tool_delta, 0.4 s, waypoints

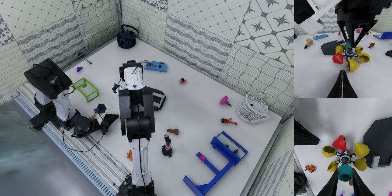R -54 766 538, 1 100 0, 55 0 83, 28. L -145 801 512, 82 20 53, 54 0 -84, 0. Camera 856, 0 79 62, 100 0 0

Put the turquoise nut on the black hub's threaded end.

R503500511501501500472 L497502515499500500500
